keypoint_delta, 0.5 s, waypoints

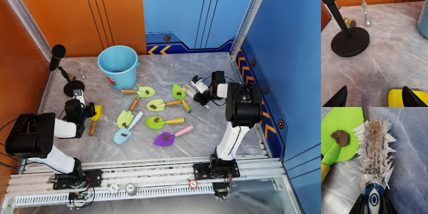R 208 860 599, -37 83 43, 77 1 64, 23. L -397 825 530, -19 49 85, 98 11 16, 74. Camera 878, 0 85 53, 100 0 0

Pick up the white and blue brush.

R499496500518502512483501483 L501496498472497496527504506
